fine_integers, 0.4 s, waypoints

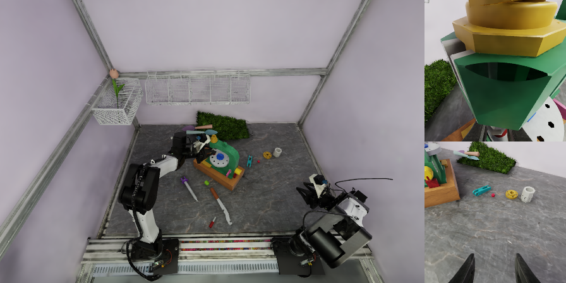R 220 -363 130, 79 45 -42, 50 -87 0, 42. L 410 49 170, 27 -93 -26, -96 -29 1, 20. Camera -113 59 888, 63 -1 -78, -2 -100 0
21954,-36289,13026,-23511,-6351,-15079,4226,40978,4930,16956,16405,-12101,12457,2041

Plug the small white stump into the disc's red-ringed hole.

21944,-36288,13000,-23489,-6346,-15095,4268,40726,4942,16112,16355,-12255,12467,1712
